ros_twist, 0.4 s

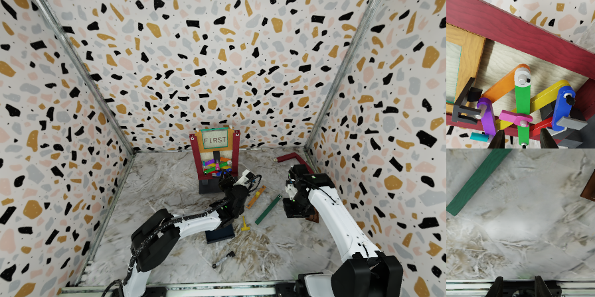R 238 -294 161, 1 1 -100, -1 -100 -1, 28. L 419 -35 203, 98 19 -10, -1 -41 -91, 30. Camera -43 -27 865, 68 0 -73, -2 -100 -2

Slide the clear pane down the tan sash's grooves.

right_twist: {linear: {x: -0.001, y: 0.000, z: 0.000}, angular: {x: 0.00, y: -0.01, z: 0.00}}
right_gripper: {position: 0.028}
left_twist: {linear: {x: 0.000, y: -0.002, z: 0.002}, angular: {x: 0.00, y: 0.00, z: 0.00}}
left_gripper: {position: 0.030}
